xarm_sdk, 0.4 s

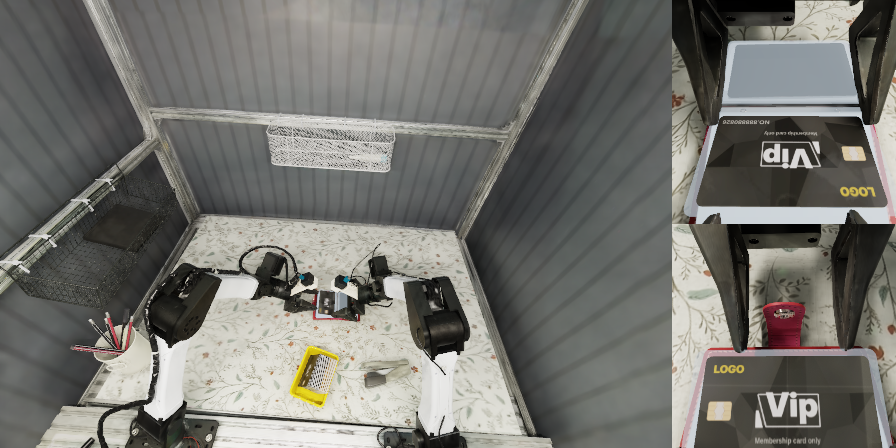R 368 -72 27, -1 85 -53, 100 1 0, 84. L 371 3 28, 2 -87 -49, -100 -3 0, 55. Camera -78 -69 843, 70 1 -71, 5 -100 3
right.set_servo_cartesian([367.6, -71.9, 27.0, 179.7, -58.1, 91.1])
right.set_gripper_position(750)
left.set_servo_cartesian([370.6, 3.4, 28.4, -179.7, -60.4, -88.7])
left.set_gripper_position(490)

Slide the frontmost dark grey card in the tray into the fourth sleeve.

right.set_servo_cartesian([368.4, -71.7, 26.5, 179.1, -61.7, 91.4])
right.set_gripper_position(728)
left.set_servo_cartesian([369.7, -0.3, 24.5, -180.1, -60.1, -88.4])
left.set_gripper_position(495)
